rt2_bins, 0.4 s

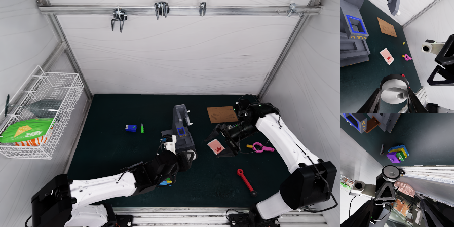R 234 -126 238, -16 74 -66, -60 -60 -53, 73. L 223 -27 192, 63 -68 -39, -25 -65 72, 43. Camera -121 56 877, 64 -1 -77, -1 -100 1

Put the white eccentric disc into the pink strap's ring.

0 127 131 126 128 130 127 54 117 124 137 103 118 124 177
